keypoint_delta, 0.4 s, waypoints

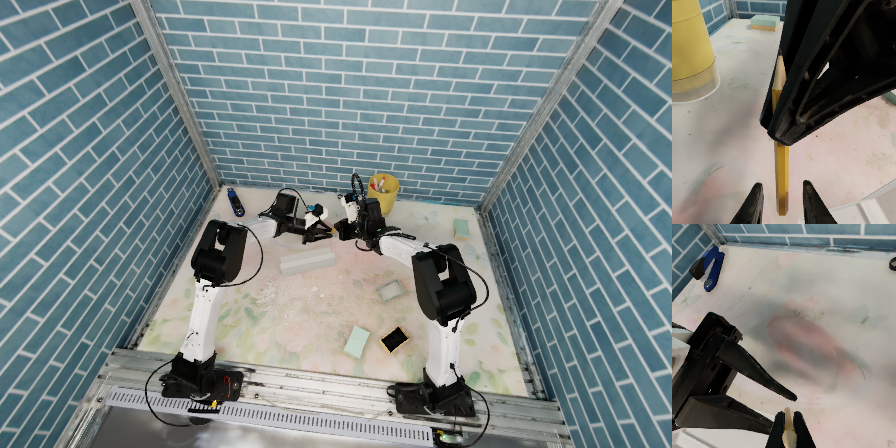R 18 744 604, -60 55 58, 80 37 48, 6. L -14 785 605, 94 35 3, 4 -3 -100, 26. Camera 861, 1 77 64, 100 -2 0

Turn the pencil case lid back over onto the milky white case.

R499502508515504512506498505 L465485495500504503495508511
